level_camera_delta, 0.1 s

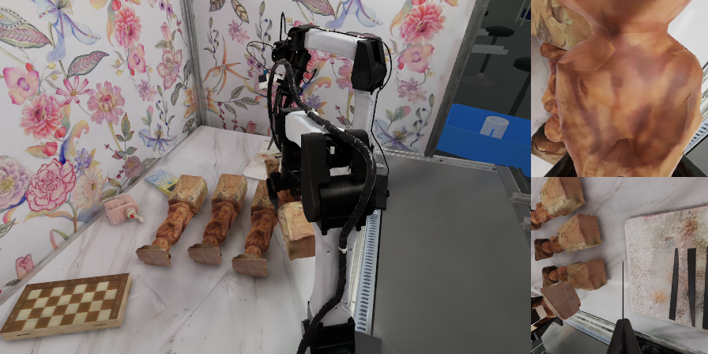R 49 437 974, -34 87 -36, 38 48 79, 2. L 59 535 600, 0 100 2, 99 0 16, 77. Camera 675, -1 59 80, 100 1 0

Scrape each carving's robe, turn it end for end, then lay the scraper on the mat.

R500500500500500500498 L519501508498530505459
